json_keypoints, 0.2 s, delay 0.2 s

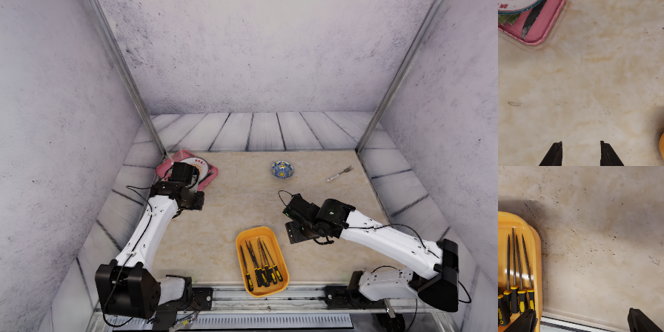R 179 -116 177, 32 5 -95, 24 -97 3, 70. L 293 273 187, 40 -4 -92, -12 -99 0, 28. Camera -133 60 888, 66 1 -75, -1 -100 -1
{"right": {"points": [140.5, -121.8, 290.2, 168.7, -72.2, 175.5, 189.9, -159.4, 178.2]}, "left": {"points": [244.9, 278.5, 296.6, 290.2, 249.1, 186.7, 295.8, 297.3, 186.8]}}

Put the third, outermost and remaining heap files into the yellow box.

{"right": {"points": [140.0, -122.4, 293.0, 167.7, -69.3, 179.7, 189.8, -156.8, 180.0]}, "left": {"points": [244.6, 278.5, 296.3, 290.0, 248.8, 186.5, 295.7, 297.5, 186.7]}}
